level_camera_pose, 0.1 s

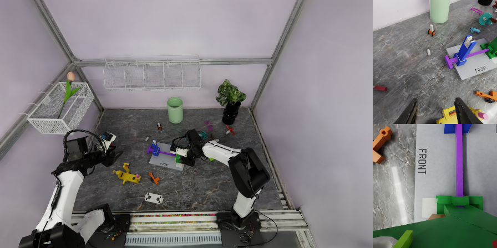R -18 820 406, -50 86 8, 23 4 97, 20. L -342 693 396, 42 61 67, 85 1 -53, 46. Camera 878, 0 77 63, 100 0 0
R495705352450586508523504597020 L414673349542561567585501447046

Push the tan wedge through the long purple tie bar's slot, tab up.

R497701351449586508522504597029 L414673349542561567585501447045
